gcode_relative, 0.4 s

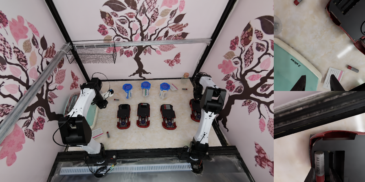R 407 -472 75, -8 -26 -96, -96 28 0, 23. L 310 304 181, 18 0 -98, -70 -70 -13, 39. Camera -150 49 860, 65 0 -76, -3 -100 -3

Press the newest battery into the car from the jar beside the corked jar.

T1 G91 G1 X2.2 Y-4.3 Z3.2 A-0.1 B-0.6 C0.5 S0.0
T2 G91 G1 X0.0 Y0.0 Z0.0 A0.0 B0.0 C0.0 S38.8
